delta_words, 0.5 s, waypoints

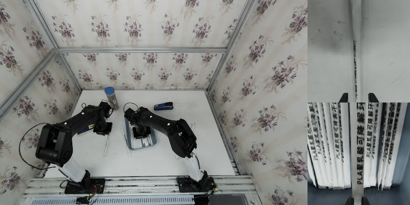R -58 791 379, 2 100 -1, 97 -2 24, 7. L -295 798 404, 0 100 -1, 100 0 3, 20. Camera 861, 1 76 65, 100 -1 0

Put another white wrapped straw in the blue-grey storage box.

R down 38 tipaway 0 close 2 L left 2 down 48 near 2 tipaway 0 open 1
